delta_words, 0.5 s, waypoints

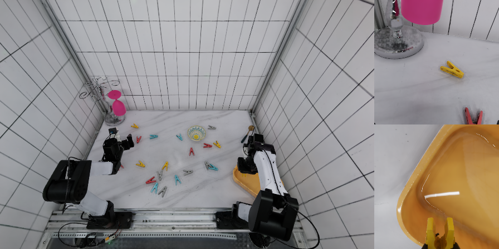R 292 772 338, 1 100 9, 99 1 -13, 16. L -385 769 546, -14 31 94, 98 -8 17, 92. Camera 887, 0 77 64, 100 0 0

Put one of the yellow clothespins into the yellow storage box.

R right 22 down 54 away 11 tipaway 4 ccw 19 tipleft 1 close 16 L right 0
